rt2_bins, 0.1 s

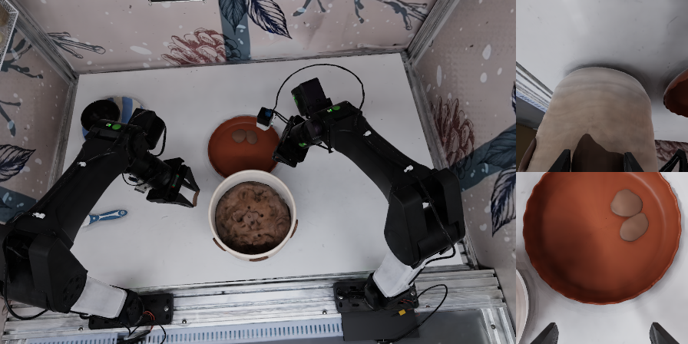R 377 -96 108, 19 44 -88, 89 -46 -4, 67. L 245 133 144, -26 -52 -81, 95 -29 -12, 40. Camera 27 -23 840, 36 -1 -93, -6 -100 -1

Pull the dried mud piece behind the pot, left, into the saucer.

0 110 118 133 127 127 131 66 145 123 124 132 111 116 158
